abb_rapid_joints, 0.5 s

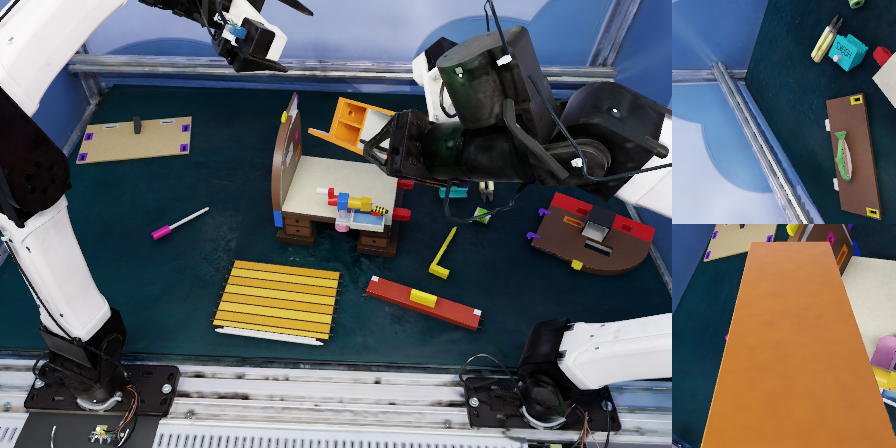R joints 62 53 66 -45 14 45, 167 -76 307, 59 60 -54, 35 -79 -50, 38. L joints -20 96 112 -60 43 115, 340 53 358, 23 -82 -53, -32 45 -83, 77. Camera -296 -34 686, 67 3 -74, 4 -100 0
T_ROB_R: MoveAbsJ [62.3,52.7,65.9,-45.2,14.1,45.2], vmax, fine, tool0;
T_ROB_R: g_MoveTo 37.6;
T_ROB_L: MoveAbsJ [-19.8,96.2,111.6,-60.2,43.2,114.5], vmax, fine, tool0;
T_ROB_L: g_MoveTo 77.5;

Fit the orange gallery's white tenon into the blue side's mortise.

T_ROB_R: MoveAbsJ [49.8,50.2,56.2,-33.3,4.3,17.9], vmax, fine, tool0;
T_ROB_R: g_MoveTo 0.0;
T_ROB_L: MoveAbsJ [-17.1,102.7,105.0,-51.7,55.5,110.7], vmax, fine, tool0;
T_ROB_L: g_MoveTo 77.7;
